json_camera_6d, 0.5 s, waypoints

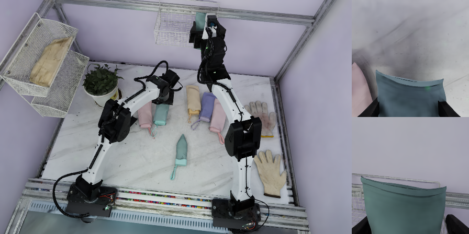R 118 -368 861, -4 -94 33, 100 -3 3, 83. L -65 -88 1119, -3 14 99, 99 11 2, 54. Camera 991, 3 -48 -87
{"right": {"position": [0.118, -0.368, 0.861], "rotation": [0.021, -0.331, -0.943, 0.999, -0.035, 0.035], "gripper": 0.083}, "left": {"position": [-0.065, -0.088, 1.119], "rotation": [0.109, -0.983, 0.145, 0.993, 0.113, 0.017], "gripper": 0.054}}

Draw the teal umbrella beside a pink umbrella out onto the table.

{"right": {"position": [0.125, -0.292, 0.813], "rotation": [0.030, -0.305, -0.952, 0.999, -0.026, 0.040], "gripper": 0.084}, "left": {"position": [-0.069, -0.050, 1.065], "rotation": [-0.062, -0.996, -0.059, 0.994, -0.067, 0.087], "gripper": 0.043}}
